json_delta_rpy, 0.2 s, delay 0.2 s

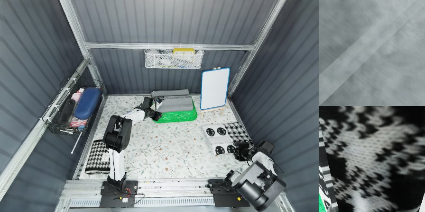R 207 -408 52, 64 8 -76, -76 -3 -65, 50. L 470 94 75, 50 -43 -75, -64 -77 1, 68. Camera -131 90 864, 65 -1 -76, -1 -100 1

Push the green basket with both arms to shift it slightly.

{"right": {"rotation": {"roll": 0.0, "pitch": 0.1, "yaw": -0.2}, "grip": 0.43}, "left": {"grip": 0.74}}
